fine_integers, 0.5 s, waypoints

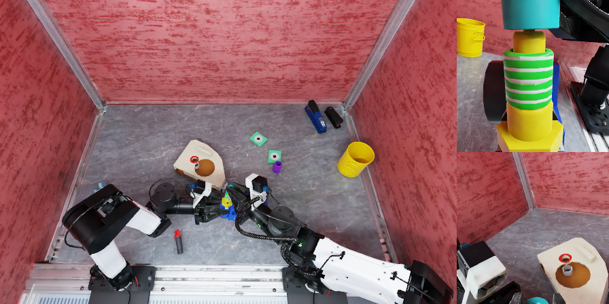R 212 -44 243, 72 69 -6, 65 -71 -26, 18. L 195 -19 143, -1 -100 -4, -97 0 23, 36. Camera -83 -38 924, 52 1 -85, 1 -100 -1
21200,-4418,24288,-18440,-4659,-15575,1769,19482,-1902,14271,13331,-10663,10182,3587

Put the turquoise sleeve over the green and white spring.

21103,-4339,23524,-18538,-4711,-15431,0,19486,-1903,14278,13315,-10675,10198,0
